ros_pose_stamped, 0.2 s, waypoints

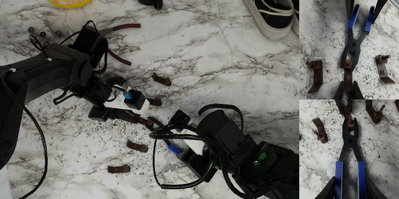R 192 -62 26, 30 49 -81, 80 -59 -6, 46. L 269 61 17, -27 -69 -67, -93 37 -1, 14. Camera -1 9 858, 35 2 -94, 1 -100 -1
right_pose: {position: {x: 0.1917, y: -0.0621, z: 0.0259}, orientation: {x: -0.855, y: -0.421, z: -0.258, w: 0.162}}
right_gripper: {position: 0.0464}
left_pose: {position: {x: 0.2693, y: 0.0605, z: 0.0167}, orientation: {x: 0.511, y: -0.758, z: 0.229, w: 0.334}}
left_gripper: {position: 0.0141}

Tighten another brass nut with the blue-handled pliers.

right_pose: {position: {x: 0.1945, y: -0.0641, z: 0.0259}, orientation: {x: -0.872, y: -0.385, z: -0.260, w: 0.153}}
right_gripper: {position: 0.0328}
left_pose: {position: {x: 0.2703, y: 0.0604, z: 0.0167}, orientation: {x: 0.510, y: -0.759, z: 0.231, w: 0.333}}
left_gripper: {position: 0.0000}
